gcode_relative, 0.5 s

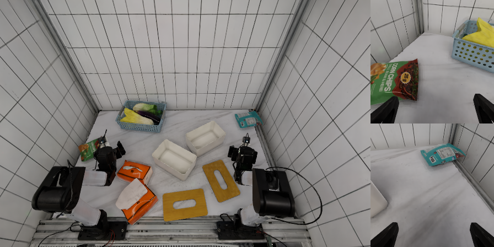R 377 -377 74, 86 -27 -43, -28 -96 4, 93. L 385 355 92, 88 36 -32, 39 -92 2, 93. Camera -131 -63 885, 65 0 -76, 0 -100 0

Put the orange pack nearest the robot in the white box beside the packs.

T2 G91 G1 X-6.6 Y-8.6 Z23.8 A7.3 B10.6 C-7.8 S93.4
